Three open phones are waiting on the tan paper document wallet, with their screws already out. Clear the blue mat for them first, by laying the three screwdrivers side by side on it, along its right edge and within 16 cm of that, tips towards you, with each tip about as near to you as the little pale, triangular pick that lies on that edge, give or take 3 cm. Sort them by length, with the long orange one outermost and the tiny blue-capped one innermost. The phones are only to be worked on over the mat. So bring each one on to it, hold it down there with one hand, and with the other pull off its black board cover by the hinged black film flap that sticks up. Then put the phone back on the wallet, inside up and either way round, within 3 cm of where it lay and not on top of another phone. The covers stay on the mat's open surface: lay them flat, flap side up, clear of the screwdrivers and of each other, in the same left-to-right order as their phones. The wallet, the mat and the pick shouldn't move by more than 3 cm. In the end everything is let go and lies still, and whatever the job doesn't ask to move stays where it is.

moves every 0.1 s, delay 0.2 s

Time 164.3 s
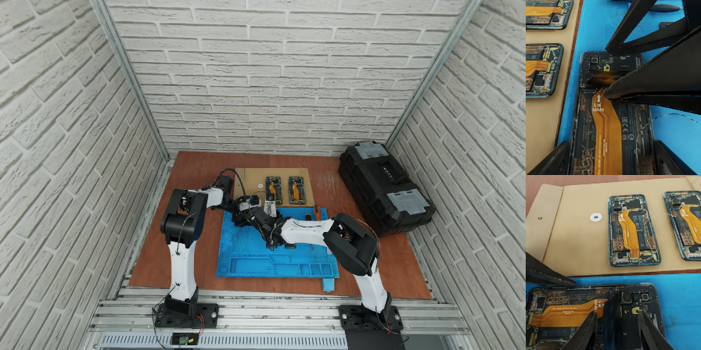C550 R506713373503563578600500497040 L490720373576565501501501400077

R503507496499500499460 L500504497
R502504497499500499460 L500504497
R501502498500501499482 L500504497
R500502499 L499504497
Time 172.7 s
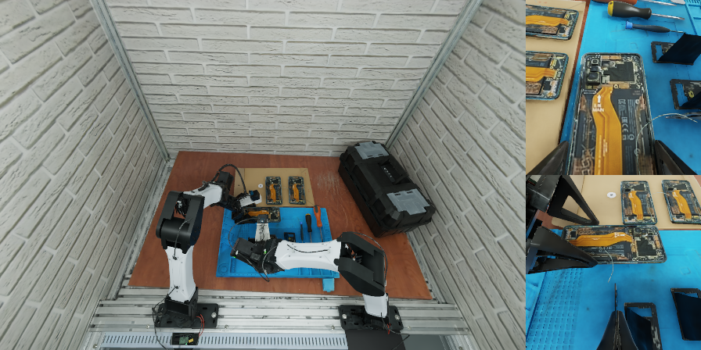C550 R499705345502564577600497500002 L490713371575566501509492401077

R478522499499499511500 L497470537510469500490
R479527498498499510500 L497474536509468500490
R483530497497499508500 L497476535509468500490
R487528497497499506500 L495476535509467500490
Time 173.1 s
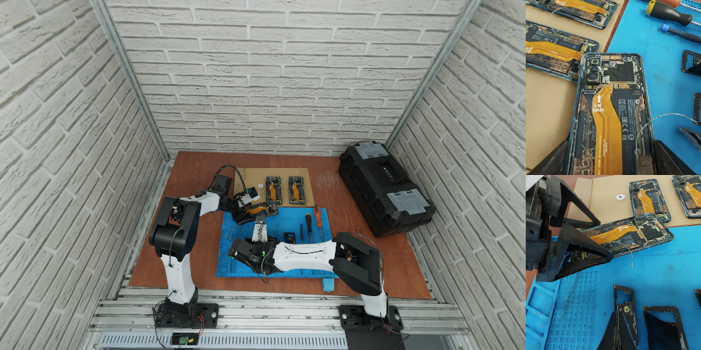C550 R494707346496561579600508499002 L488712375570568520535492407077

R489524496497498506500 L494473537510466500490
R491515496498498505500 L493470538511466499490
R493509496498498504500 L492468539512465499490
R493506496498498504500 L491468538512465499490
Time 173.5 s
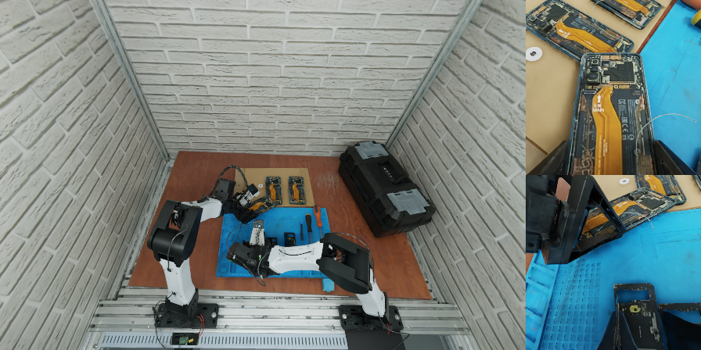C550 R492715346495562578599510498002 L487714379560571537559492420077

R495506496498498503500 L491467538513465500490
R496506496497498502516 L491467538513465500490
R496506496497498502516 L490467538513464500490
R497506496498498501512 L489467539513463499490
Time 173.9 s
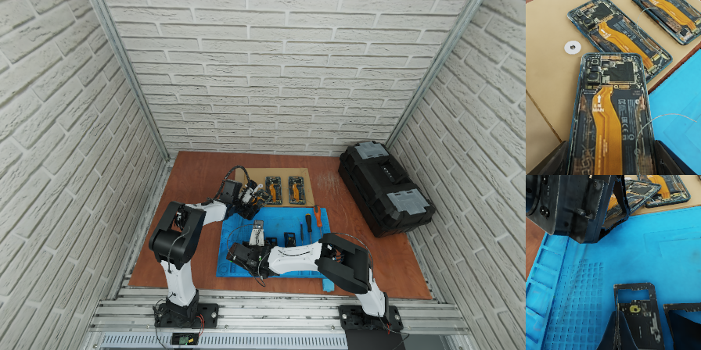C550 R491716346493561579599513498003 L487714384545573552579494439077

R498505497 L490467541514463499490
R501489492 L490469541514465499490
R503473488 L490475537512467499490
R505463486 L489479531511471500490
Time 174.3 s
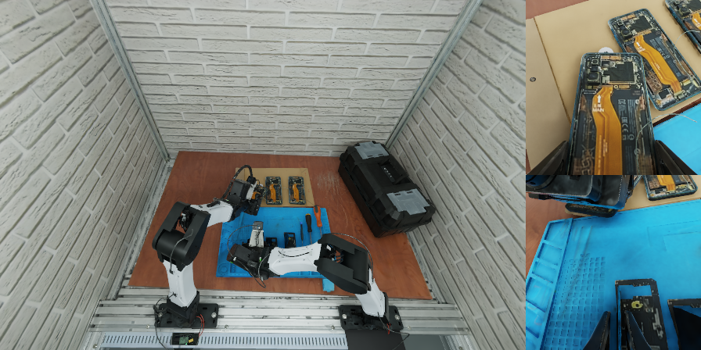C550 R490717345492563577599514500016 L486712389527573563593498464077

R508449485501501501500 L489480529510473500490
R511441487502502500500 L490481527510474501490
R514438487503502499500 L490481528510474501490
R512451492504502499500 L491481523510479501490
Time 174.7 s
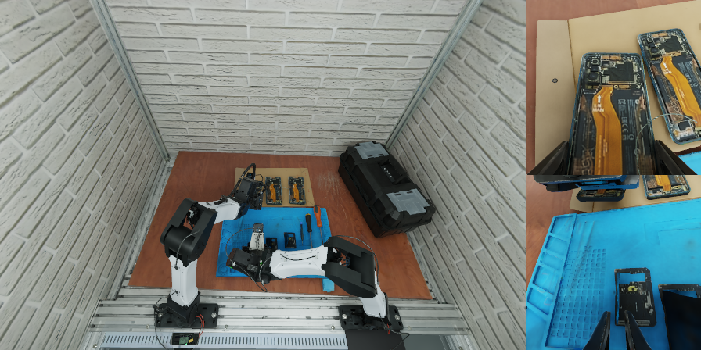C550 R491712339491565576599512501016 L486712394511572569599499485077

R526464498505503497524 L491490522510484501490
R539476503505503495524 L491500522509488501490
R551480505506503494513 L492508526509491501490
R541480506506503496500 L494501526511492500490
